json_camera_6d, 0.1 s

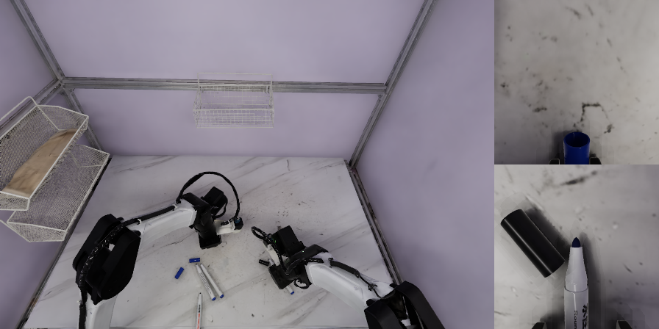R 107 351 784, -17 50 85, 84 -38 39, 40. L -116 271 852, 13 65 75, 25 71 -66, 13. Camera 823, 2 -68 -73
{"right": {"position": [0.107, 0.351, 0.784], "rotation": [-0.522, -0.777, 0.352, 0.836, -0.384, 0.391], "gripper": 0.040}, "left": {"position": [-0.116, 0.271, 0.852], "rotation": [0.959, -0.275, 0.071, 0.252, 0.710, -0.658], "gripper": 0.013}}

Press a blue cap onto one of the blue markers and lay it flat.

{"right": {"position": [0.107, 0.358, 0.790], "rotation": [-0.515, -0.774, 0.369, 0.843, -0.377, 0.384], "gripper": 0.041}, "left": {"position": [-0.117, 0.260, 0.840], "rotation": [0.959, -0.276, 0.069, 0.252, 0.711, -0.657], "gripper": 0.000}}
